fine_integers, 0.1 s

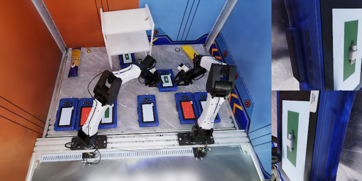R 348 -236 74, -5 70 -71, -8 -71 -70, 41. L 348 -129 65, -8 -68 -73, 8 -73 68, 41. Camera -179 48 912, 50 -2 -87, -4 -100 0
34763,-23642,7350,-23595,672,976,4081,34825,-12925,6518,23910,606,-1311,4139

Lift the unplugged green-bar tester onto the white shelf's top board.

33822,-25983,8244,-23281,527,1277,4056,33960,-17728,8844,23185,115,-853,4086
